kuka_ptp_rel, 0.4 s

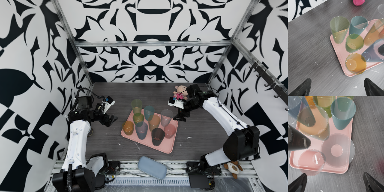R joints 16 86 76 -63 -28 -58, 288 -143 196, 13 53 -84, 98 -21 1, 89. L joints 11 59 59 -59 35 45, 254 259 231, 52 -47 -71, -68 -74 0, 90. Camera -146 61 896, 63 0 -78, 0 -100 0

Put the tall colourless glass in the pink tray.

R: PTP_REL {A1 -2.43, A2 -1.65, A3 -0.11, A4 -3.18, A5 -0.71, A6 -2.96}
R: GRIP(90.0)
L: GRIP(90.0)
